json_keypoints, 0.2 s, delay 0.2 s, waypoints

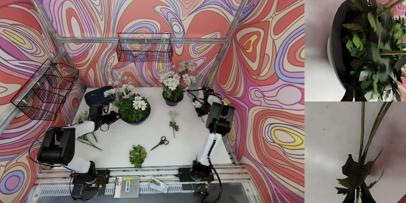R 399 -427 31, 11 2 -99, 40 -91 3, 5. L 364 175 90, 55 -64 -54, -5 -67 74, 4. Camera -145 -34 857, 64 -2 -77, -2 -100 1
{"right": {"points": [386.3, -429.3, 150.7, 394.2, -415.4, 31.1, 404.5, -438.7, 31.8]}, "left": {"points": [298.3, 252.1, 154.1, 363.4, 167.1, 98.7, 364.7, 183.2, 80.7]}}

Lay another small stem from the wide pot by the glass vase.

{"right": {"points": [382.5, -428.5, 141.8, 385.0, -413.1, 22.3, 394.4, -435.2, 22.0]}, "left": {"points": [291.2, 252.8, 142.3, 352.2, 170.8, 78.3, 351.4, 186.8, 61.3]}}
